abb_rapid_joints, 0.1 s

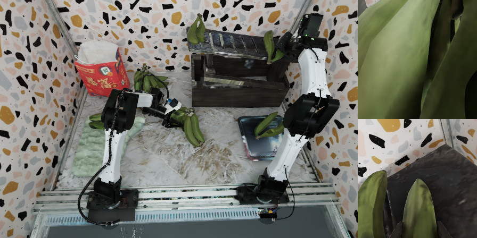R joints -15 117 126 -44 -6 27, 554 -436 325, 82 -12 -57, -41 -81 -42, 35. L joints -19 136 88 -37 74 78, 350 11 51, -30 -92 -27, -95 27 12, 61. Camera -179 46 851, 56 -2 -83, -3 -100 0
T_ROB_R: MoveAbsJ [-15.5,116.9,126.5,-44.3,-5.6,27.0], vmax, fine, tool0;
T_ROB_R: g_MoveTo 34.8;
T_ROB_L: MoveAbsJ [-19.4,135.7,87.8,-37.4,74.1,78.0], vmax, fine, tool0;
T_ROB_L: g_MoveTo 60.7;

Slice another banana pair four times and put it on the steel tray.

T_ROB_R: MoveAbsJ [-23.0,121.2,132.9,-48.4,-11.7,22.3], vmax, fine, tool0;
T_ROB_R: g_MoveTo 28.3;
T_ROB_L: g_MoveTo 54.4;
